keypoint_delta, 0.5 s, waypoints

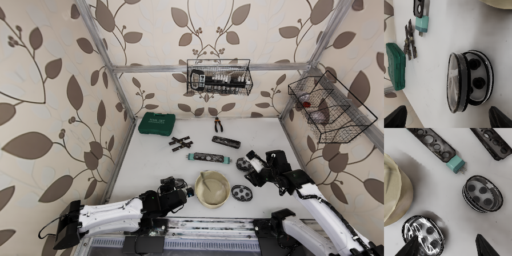R 258 738 353, -36 80 48, 81 1 59, 61. L -129 791 309, 8 68 73, 15 71 -68, 92. Camera 887, -3 75 66, 100 4 0

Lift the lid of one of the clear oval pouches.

R500500500503500503496500498 L501497501509497511497484507
